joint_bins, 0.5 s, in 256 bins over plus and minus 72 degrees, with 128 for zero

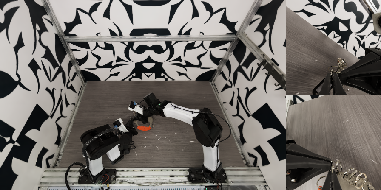R joints 43 115 84 -22 -34 -23, 306 106 116, -1 75 -66, 97 -14 -18, 2. L joints -49 104 10 89 -44 -43, 291 133 108, 99 -12 -9, -3 -79 61, 6. Camera -128 61 899, 63 -1 -78, -1 -100 1

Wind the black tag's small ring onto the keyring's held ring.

128 129 129 128 127 128 1 130 106 123 104 136 124 29
